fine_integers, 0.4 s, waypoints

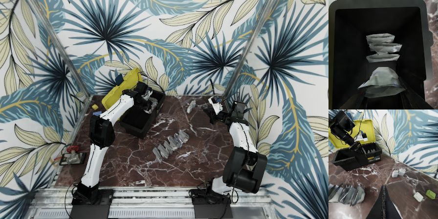R 401 -301 235, 69 62 -38, 67 -74 0, 0. L 528 56 121, 43 -21 -88, -44 -90 0, 56. Camera -118 -58 894, 62 -1 -78, -1 -100 0
40083,-30106,23471,-21694,-8290,-14536,0,52776,5560,12111,28627,-6588,7284,5646

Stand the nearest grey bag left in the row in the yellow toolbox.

40077,-30092,23496,-21699,-8277,-14525,0,53209,5767,10907,28763,-6517,7261,4025
